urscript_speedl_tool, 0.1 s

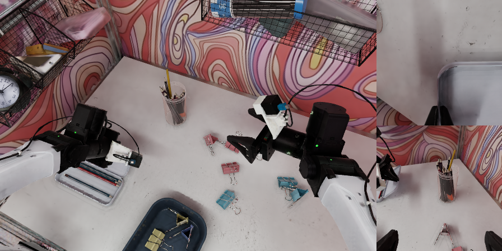R 136 507 313, -76 32 57, 61 2 79, 94. L -215 648 329, 19 87 46, -35 50 -79, 2. Camera 722, 0 85 53, 100 0 0

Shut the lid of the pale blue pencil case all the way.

speedl(in_tool([0.000, 0.000, 0.000, 0.00, 0.00, 0.00]), a=5) # right
rq_move(0) # right
speedl(in_tool([0.000, 0.004, -0.043, 0.50, 0.01, 0.00]), a=5) # left
rq_move(255) # left
